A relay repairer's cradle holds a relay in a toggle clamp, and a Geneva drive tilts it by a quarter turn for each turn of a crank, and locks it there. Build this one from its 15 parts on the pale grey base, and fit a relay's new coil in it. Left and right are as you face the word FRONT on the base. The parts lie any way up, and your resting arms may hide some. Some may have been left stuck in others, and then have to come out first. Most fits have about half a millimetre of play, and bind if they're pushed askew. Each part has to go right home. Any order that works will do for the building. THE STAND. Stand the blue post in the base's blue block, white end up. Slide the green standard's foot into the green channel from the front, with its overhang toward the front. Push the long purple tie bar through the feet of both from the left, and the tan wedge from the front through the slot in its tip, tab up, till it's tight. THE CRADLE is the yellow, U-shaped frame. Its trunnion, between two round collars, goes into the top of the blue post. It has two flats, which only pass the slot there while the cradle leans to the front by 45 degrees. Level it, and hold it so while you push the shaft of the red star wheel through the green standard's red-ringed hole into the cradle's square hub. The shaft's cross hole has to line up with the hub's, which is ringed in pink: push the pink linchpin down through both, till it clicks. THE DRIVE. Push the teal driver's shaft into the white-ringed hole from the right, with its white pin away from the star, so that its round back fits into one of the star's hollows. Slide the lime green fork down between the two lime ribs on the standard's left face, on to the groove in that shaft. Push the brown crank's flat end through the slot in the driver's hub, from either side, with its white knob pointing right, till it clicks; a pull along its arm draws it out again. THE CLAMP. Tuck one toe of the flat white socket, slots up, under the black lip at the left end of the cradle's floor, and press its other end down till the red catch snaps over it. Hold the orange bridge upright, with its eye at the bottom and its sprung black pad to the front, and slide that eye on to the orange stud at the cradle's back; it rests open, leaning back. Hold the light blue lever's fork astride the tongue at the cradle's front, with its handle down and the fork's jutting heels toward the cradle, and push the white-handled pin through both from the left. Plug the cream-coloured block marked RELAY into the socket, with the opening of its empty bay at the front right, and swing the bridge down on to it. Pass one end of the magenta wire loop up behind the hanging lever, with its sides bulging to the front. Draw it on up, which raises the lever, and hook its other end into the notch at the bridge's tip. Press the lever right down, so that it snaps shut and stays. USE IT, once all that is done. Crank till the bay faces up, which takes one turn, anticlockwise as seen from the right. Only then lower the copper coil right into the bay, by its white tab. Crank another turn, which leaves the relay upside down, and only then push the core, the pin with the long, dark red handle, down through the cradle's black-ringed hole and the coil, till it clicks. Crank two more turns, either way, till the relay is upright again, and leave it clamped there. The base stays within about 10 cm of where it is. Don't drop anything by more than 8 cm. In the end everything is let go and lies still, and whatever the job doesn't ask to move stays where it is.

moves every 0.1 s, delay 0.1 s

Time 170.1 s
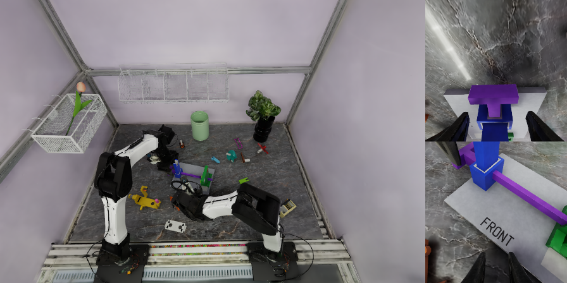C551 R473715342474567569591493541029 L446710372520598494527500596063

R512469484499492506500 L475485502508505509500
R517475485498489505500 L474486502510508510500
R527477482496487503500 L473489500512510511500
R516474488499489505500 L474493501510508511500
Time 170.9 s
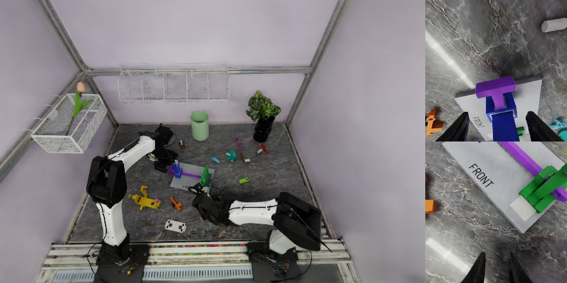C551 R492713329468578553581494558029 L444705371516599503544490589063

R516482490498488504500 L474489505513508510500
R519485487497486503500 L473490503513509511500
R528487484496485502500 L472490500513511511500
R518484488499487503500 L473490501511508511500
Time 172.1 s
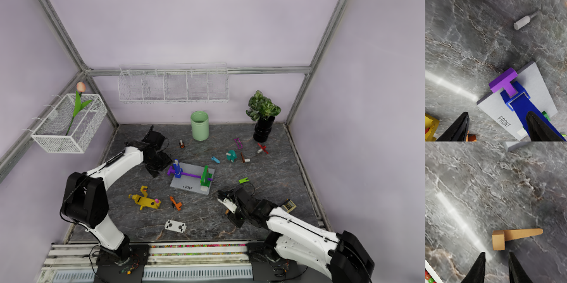C551 R522711316464589526562502579029 L438698367514596523573474563063

R496489499505493504500 L461479499521517513500
R493488503505496505500 L462481498521518513500
R492487506506497506500 L464482496521519513500
R491486507507498507500 L467482495521519512500
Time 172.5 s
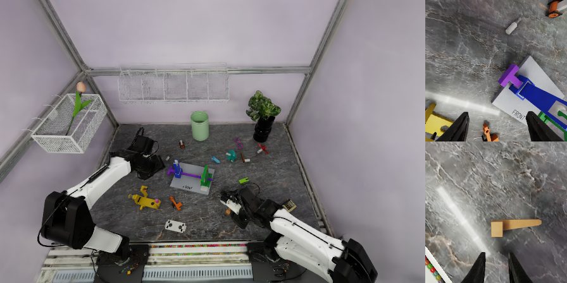C551 R524711314464590523558502581029 L432692363516592535585469542063

R491487507506498507500 L469481495521520511500
R493489507505499505500 L470481496521520511500
R495494506503500503500 L470482496521520511500
R496496504 L471483495521520512500
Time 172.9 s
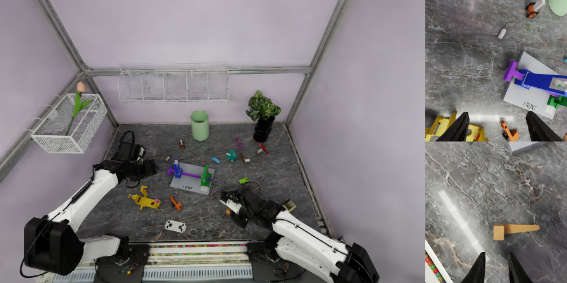C551 R523709315459588526556502583029 L426686359521586547593468517063

R497497503 L473483495521520512500
R499498503 L475484496521520512500
R500498502 L476485496521520512500
L478487497520519511500
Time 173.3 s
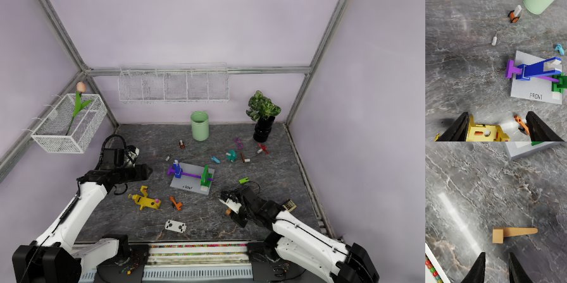C551 R522708316458587527556501583028 L422681356528578556595471491063

L483491499516514510500
L485492500516514510500
L486493500515513509500
L483493500515511509500
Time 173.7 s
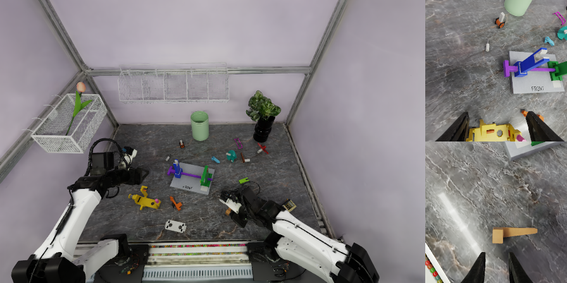C551 R522708316458587527556501583028 L420677355536572560593478471063

L484493500517513510500
L485494500519515510500
L484496500517514510500
L485497502516513511500
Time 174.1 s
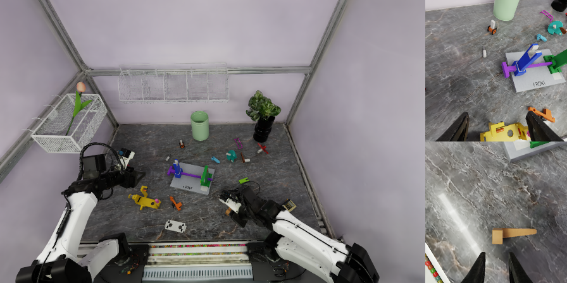C551 R522708316458587527556501583028 L418675353542566562588485455063

L488498503512508509500
L489501503509504507500
L489503503506500506500
L488504503504497505500
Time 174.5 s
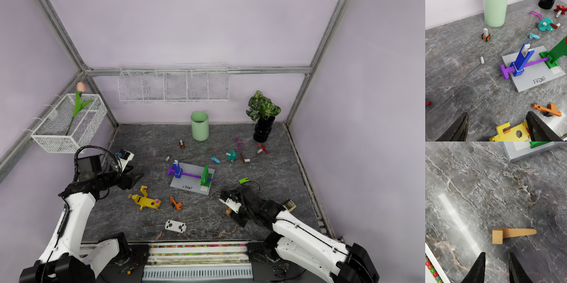C551 R522708316458587527556501583028 L418673353548561563583493444063

L487504503503496505500
L487504503503496505500
L488503503503496504500
L491501503502496504500
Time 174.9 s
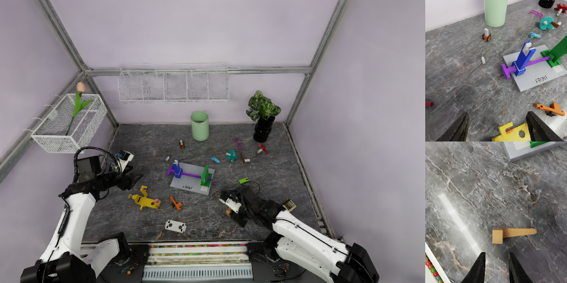C551 R522708316458587527556501583028 L417674353547561564583495444063

L494499502502497503500
L496499501
L498500500
hold
